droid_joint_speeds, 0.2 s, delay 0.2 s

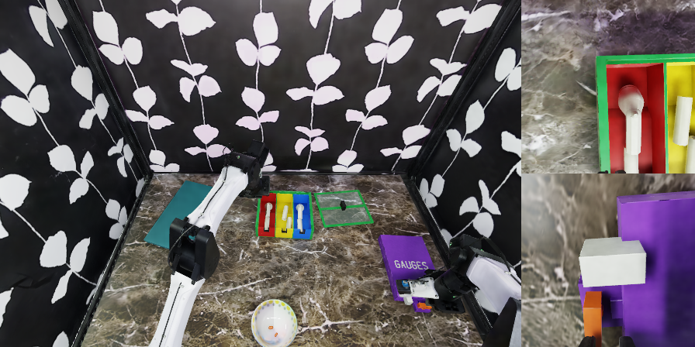R joints -27 82 47 -53 -1 -111, 202 -403 54, 3 0 -100, 99 -12 3, 16. L joints -24 141 144 -69 -2 -18, 519 86 138, 36 -13 -92, -9 -99 10, 5. Camera -60 57 836, 70 2 -72, 2 -100 -1

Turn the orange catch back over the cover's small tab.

[-0.02, 0.00, 0.00, 0.00, -0.01, -0.02, 0.83, 0.00, 0.00, 0.00, 0.00, 0.00, 0.00, 0.95]
